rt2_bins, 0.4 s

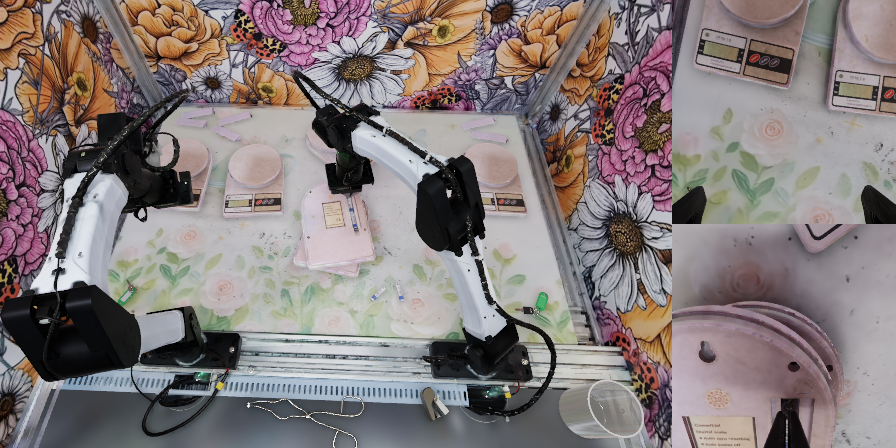R 364 -18 92, 7 0 -100, 19 -98 1, 3. L 266 362 194, 40 8 -91, 21 -98 0, 93. Camera -167 -12 842, 51 2 -86, 4 -100 0

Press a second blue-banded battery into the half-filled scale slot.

0 121 124 111 121 139 128 248 128 128 128 128 128 128 0
